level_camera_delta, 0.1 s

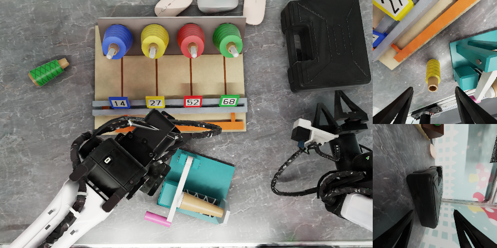R 370 642 118, -12 22 97, 6 -97 23, 71. L -79 607 -25, 0 100 0, 83 0 -56, 77. Camera 719, 3 99 10, 100 -3 0

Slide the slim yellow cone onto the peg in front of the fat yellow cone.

R500500500500500500499 L501524503503500498501
